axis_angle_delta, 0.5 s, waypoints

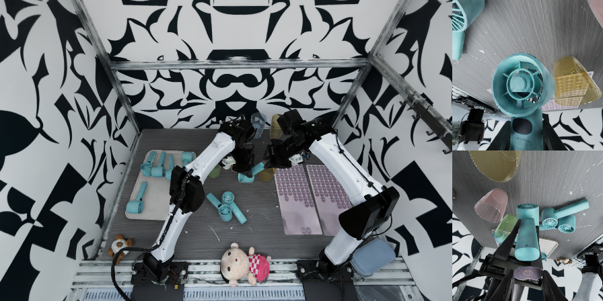R 324 -94 255, 15 45 -88, -98 -4 -19, 27. L 343 -44 158, -15 -43 -89, 95 -32 -1, 31. Camera -119 66 887, 62 -1 -78, -1 -100 0

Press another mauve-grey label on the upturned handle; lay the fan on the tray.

right position: 0.4 0.2 -0.8; rotation: -0.44 0.84 -0.32 1.1; gripper: 2.1
left position: 0.0 0.0 0.0; rotation: 0.46 -0.77 0.45 0.3; gripper: 1.7
